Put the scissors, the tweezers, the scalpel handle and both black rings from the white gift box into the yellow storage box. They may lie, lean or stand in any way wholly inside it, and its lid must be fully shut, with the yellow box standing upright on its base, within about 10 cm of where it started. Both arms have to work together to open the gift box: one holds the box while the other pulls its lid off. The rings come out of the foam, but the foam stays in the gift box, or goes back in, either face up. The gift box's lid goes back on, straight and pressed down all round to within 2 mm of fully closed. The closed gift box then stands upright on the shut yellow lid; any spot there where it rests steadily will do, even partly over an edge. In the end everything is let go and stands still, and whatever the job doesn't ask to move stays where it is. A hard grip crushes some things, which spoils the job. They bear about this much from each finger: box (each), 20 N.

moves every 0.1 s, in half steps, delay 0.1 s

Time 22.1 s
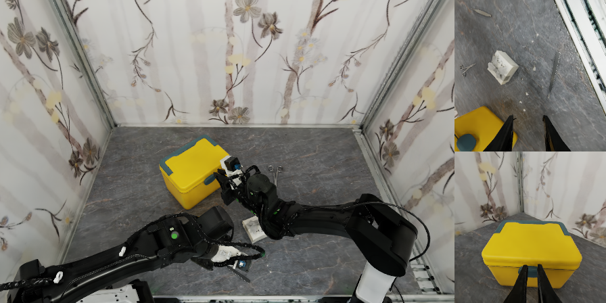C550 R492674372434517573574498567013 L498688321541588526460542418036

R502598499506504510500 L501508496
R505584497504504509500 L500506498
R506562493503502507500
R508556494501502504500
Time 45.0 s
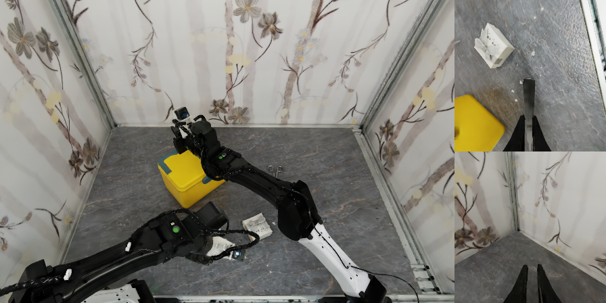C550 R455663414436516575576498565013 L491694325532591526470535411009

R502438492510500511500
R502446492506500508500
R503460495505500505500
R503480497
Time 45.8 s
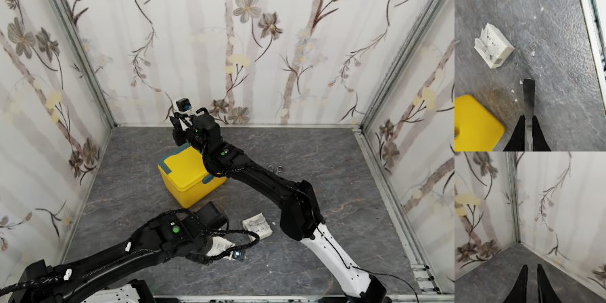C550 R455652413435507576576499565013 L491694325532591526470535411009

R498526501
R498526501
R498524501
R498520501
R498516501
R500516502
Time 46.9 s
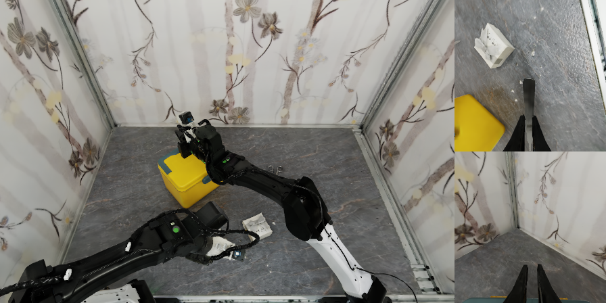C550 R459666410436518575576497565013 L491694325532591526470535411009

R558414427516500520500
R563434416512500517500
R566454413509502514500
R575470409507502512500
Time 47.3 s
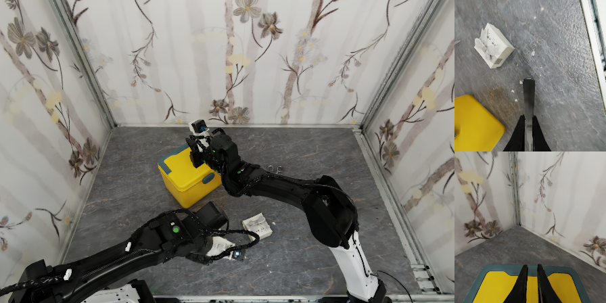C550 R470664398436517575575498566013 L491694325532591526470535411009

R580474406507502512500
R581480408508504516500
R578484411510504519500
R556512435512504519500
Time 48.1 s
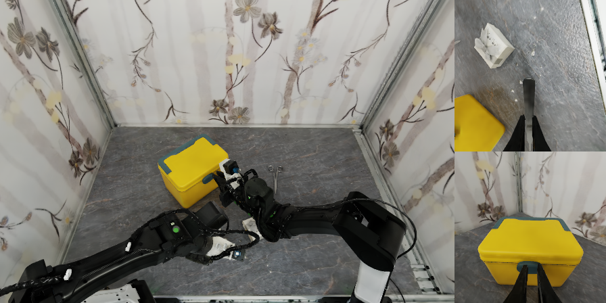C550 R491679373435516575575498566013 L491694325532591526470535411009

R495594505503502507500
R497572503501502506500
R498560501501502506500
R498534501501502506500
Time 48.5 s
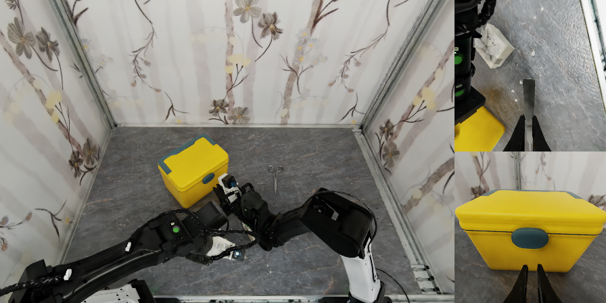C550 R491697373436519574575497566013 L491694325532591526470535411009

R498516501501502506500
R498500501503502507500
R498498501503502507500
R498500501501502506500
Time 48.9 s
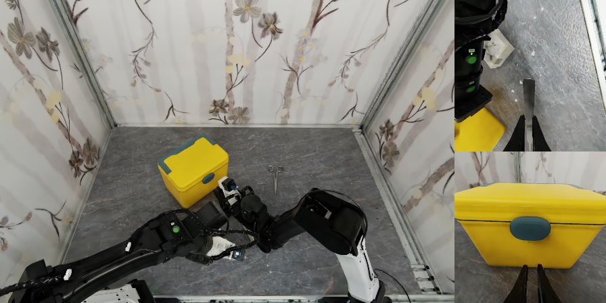C550 R491700373436519574575497566013 L491694325532591526470535411009

R498504501
R498506501
R498504501
R498500500
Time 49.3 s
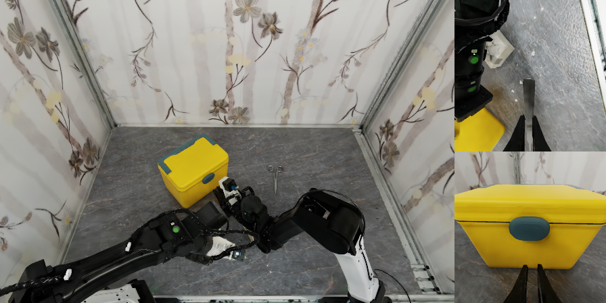C550 R491700374436518575576498565013 L491694325532591526470535411009

R498496500
R498496501
hold
hold
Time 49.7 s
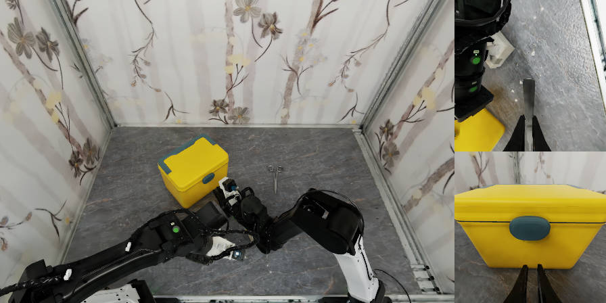C550 R491700373436518575576499565013 L491694325532591526470535411009

hold
R487498513
R476498525500502500500
R470500530
R474508531
R483516527496502493500
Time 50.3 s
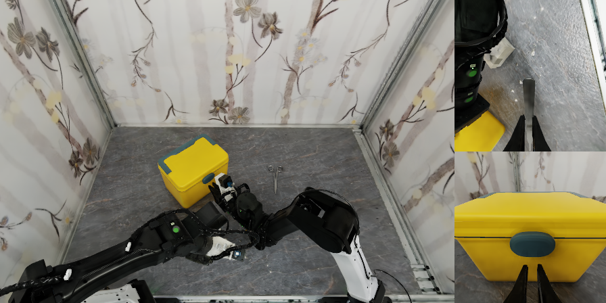C550 R486698377436514575576500565013 L491694325532591526470535411009

R486520523496502493500
R494510515496502493500
R500500508496500493500
R505490505496500493500
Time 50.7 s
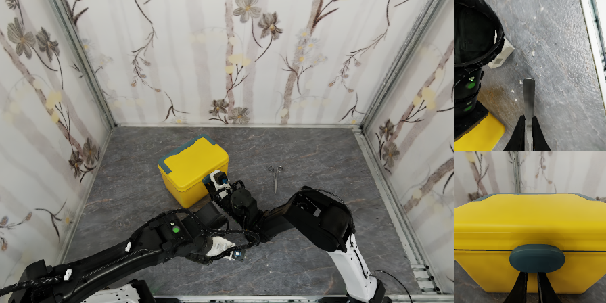C550 R483698379436514575576500565013 L491694325532591526470535411009

R503474505497500495500
R503454505
R501432504
R501418504
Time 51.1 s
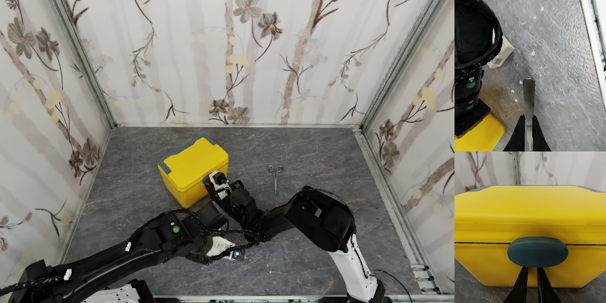C550 R483699379437519575576499565013 L491694325532591526470535411009

R501416504
R498414510502500500500
R492408515502500500500
R484402523501500502500
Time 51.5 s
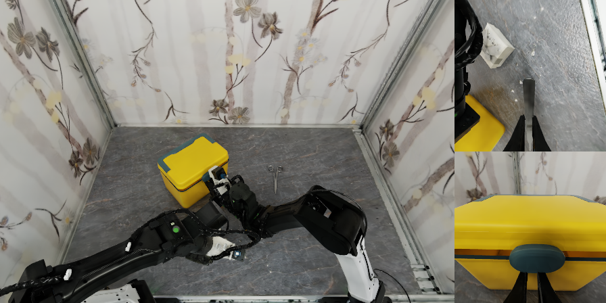C550 R483693379437521575576498565013 L491694325532591526470535411009

R483402527501500502500
R482408533500500500500
R484416535
R483422537
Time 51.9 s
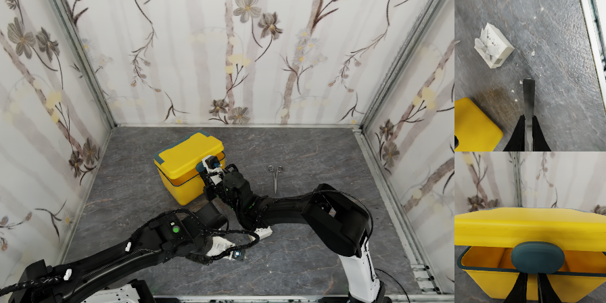C550 R478684383437522575576498565013 L491694325532591526470535411009

R485430538498500500500
R483444537
R483462537495498495500
R484482535494498492500
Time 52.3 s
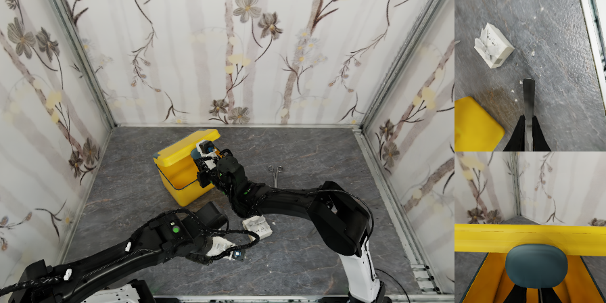C550 R474672389438519576577499564013 L491694325532591526470535411009

R484498535492498490500
R487502530490498489500
R487498528492498490500
R495500519494498492500
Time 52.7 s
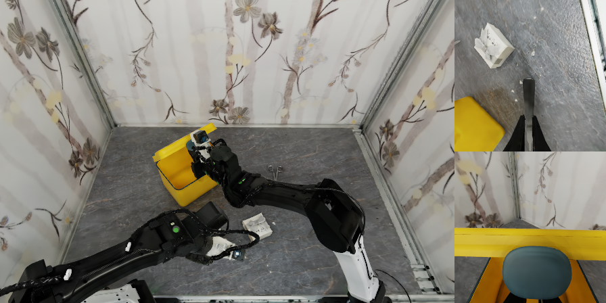C550 R470669393438521576577499564013 L491694325532591526470535411009

R501502513493498494500
R506510508495498495500
R506510508495498495500
R506506508
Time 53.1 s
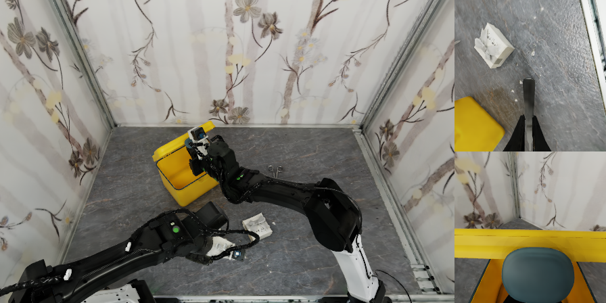C550 R469668394438523575577498564013 L491694325532591526470535411009

R506506508
R505504505
R503502503
hold
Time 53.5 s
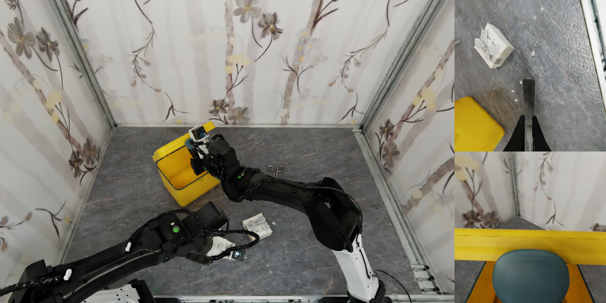C550 R470669395439525575577498564012 L491694325532591526470535411009

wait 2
R500496500
R500496500
R500496500
R500496500
hold
R500496500
R494490507
R489484512
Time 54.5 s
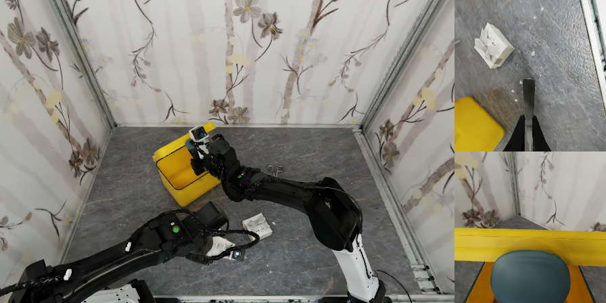C550 R470669395438526574577498564012 L491694325532591526470535411009

R486478517
R486484517
R486492517
R488498518
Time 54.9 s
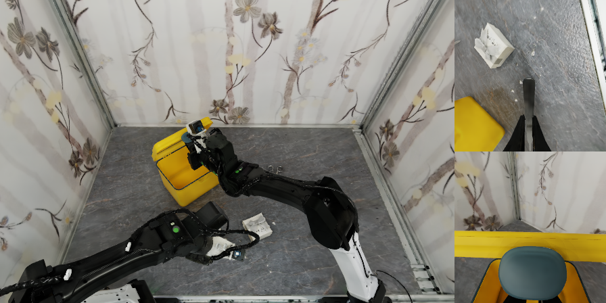C550 R468664398438524575577499564012 L491694325532591526470535411009

R486500517
R486502517
R491506512
R496512507
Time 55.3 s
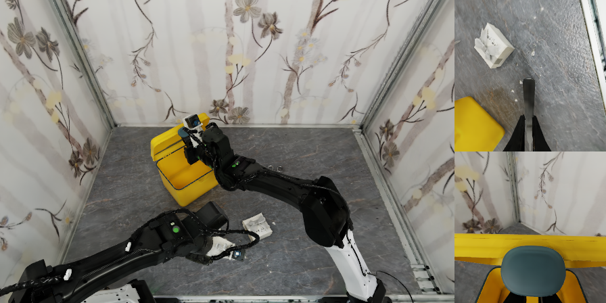C550 R465661401438523575577499564012 L491694325532591526470535411009

R500516502
R501516502
R501516502
R501516502
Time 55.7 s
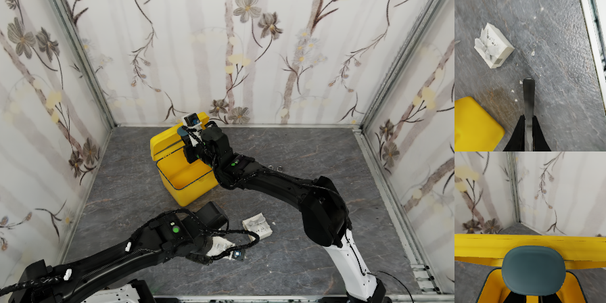C550 R465661401438524575577499564012 L491694325532591526470535411009

R501516502
R500514502
R500510500
hold
hold
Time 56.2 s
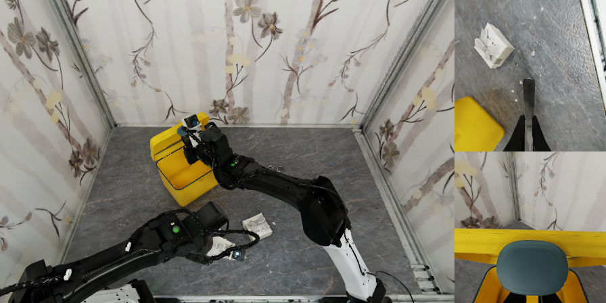C550 R465663401438526574577499564012 L491694325532591526470535411009

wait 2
R494492507503500503500
R489484514505500505500
R481480520507500506500
R480478524507500506500
R481478526507500506500
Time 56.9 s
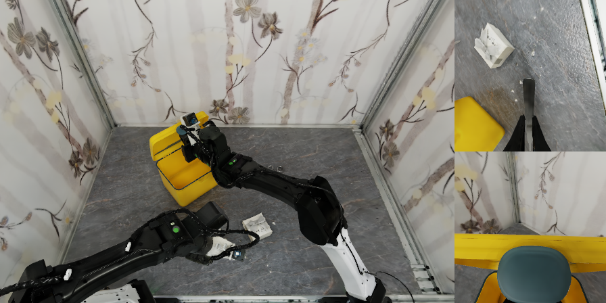C550 R463662403438523575577499564012 L491694325532591526470535411009

R482478525507500506500
R482480525509500506500
R482482525509500506500
R488490518505498503500
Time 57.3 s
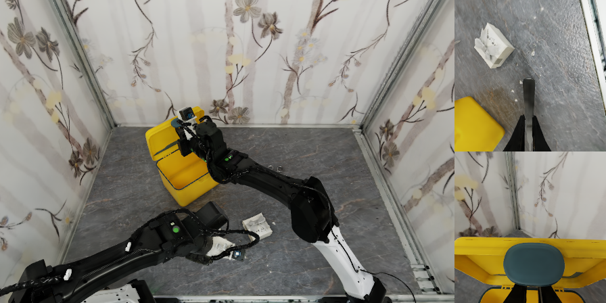C550 R459658407437517576577499564012 L491694325532591526470535411009

R496498509
hold
hold
hold
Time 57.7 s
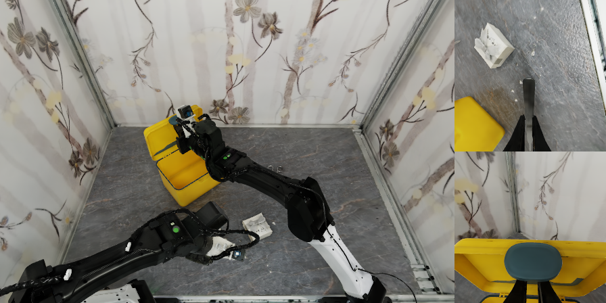C550 R458658409437516576577499564012 L491694325532591526470535411009

hold
R494496507503500503500
R489492514505500505500
R483488521508500508500
R482490523510500509500
R483492521510502509500
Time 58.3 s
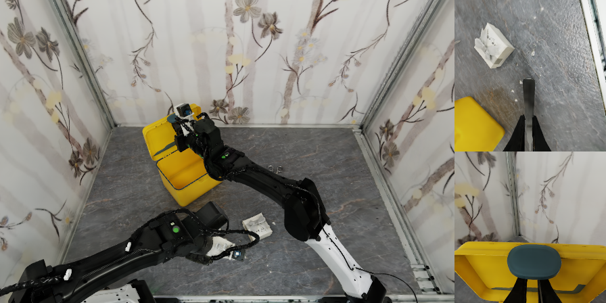C550 R456657411436512576576499565012 L491694325532591526470535411009

R483492521510500509500
R489492514507500506500
R496494507
R501496502
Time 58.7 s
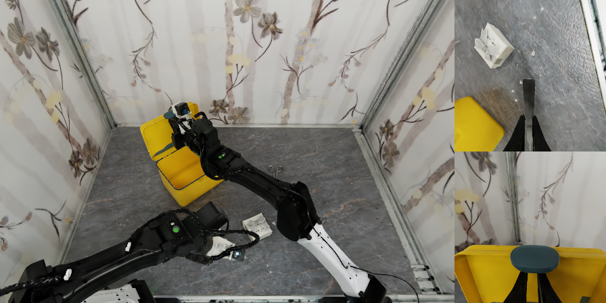C550 R454656414436506576576499565012 L491694325532591526470535411009

hold
hold
hold
R500496500
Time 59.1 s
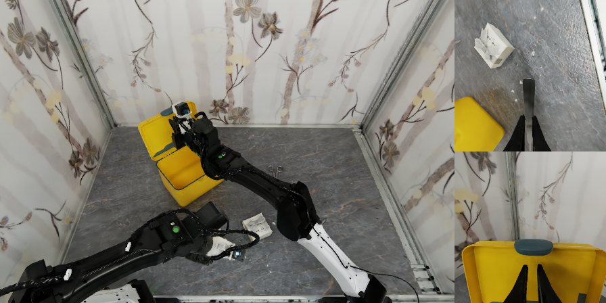C550 R454656414436506576576499565012 L491694325532591526470535411009

R500496500
hold
hold
hold
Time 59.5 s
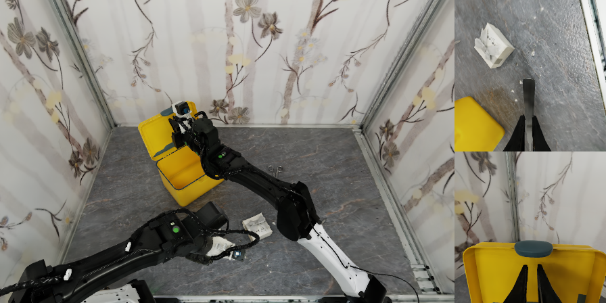C550 R454655414436506576576499565012 L491694325532591526470535411009

hold
R512484484505502505524
R526468467510502511524
R553480449498504508513
R575450433495504511500
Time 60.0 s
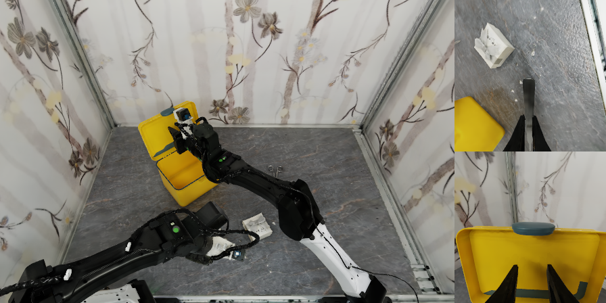C550 R456665413436512576576498564036 L491694325532591526470535411009

R608430433485512519500
R630430438476520525500
R649468453462528522500 L494480536502488499500
R663510468451536515500 L488458571505476495500
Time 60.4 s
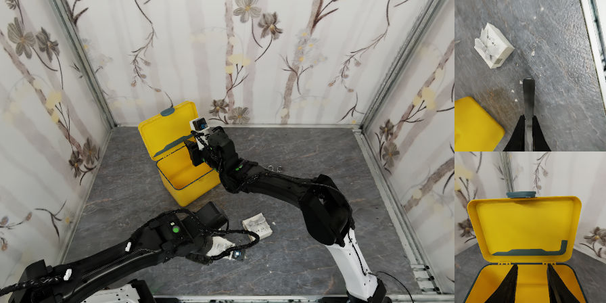C550 R471666401439523576579505561036 L491694325531591526471535411009

R670540474444540510500 L479432614508462492500
R672558466439542506500 L478416637511456488500
R666560450441542507500 L470422645513452489500
R664556440443544507500 L463432648513452489500
